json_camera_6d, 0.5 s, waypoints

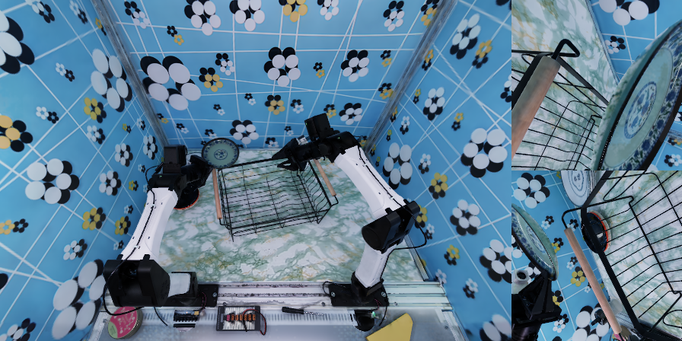R 81 -36 759, -76 21 62, 52 76 38, 37. L -172 -12 796, 40 -19 89, 32 -89 -34, 4. Camera 882, -1 -64 -77
{"right": {"position": [0.081, -0.036, 0.759], "rotation": [0.393, -0.610, 0.688, 0.523, 0.764, 0.379], "gripper": 0.037}, "left": {"position": [-0.172, -0.012, 0.796], "rotation": [-0.859, -0.417, 0.296, 0.316, -0.888, -0.335], "gripper": 0.004}}

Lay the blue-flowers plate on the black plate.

{"right": {"position": [0.103, -0.024, 0.746], "rotation": [0.371, -0.613, 0.698, 0.544, 0.752, 0.372], "gripper": 0.038}, "left": {"position": [-0.306, 0.046, 0.826], "rotation": [-0.998, -0.033, 0.054, 0.022, -0.983, -0.183], "gripper": 0.000}}
